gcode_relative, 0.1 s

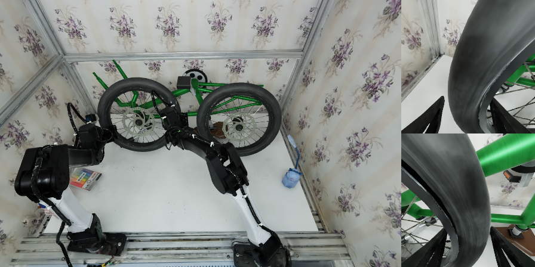R 536 81 192, 93 16 -33, 19 -98 3, 75. L 461 403 147, 93 17 -33, 25 -94 24, 75. Camera -156 -99 840, 67 5 -74, 8 -100 0

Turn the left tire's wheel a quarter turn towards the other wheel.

T1 G91 G1 X1.3 Y-0.7 Z1.0 A0.3 B-0.2 C-0.1 S70.9
T2 G91 G1 X0.0 Y0.0 Z0.0 A0.0 B0.0 C0.0 S71.5
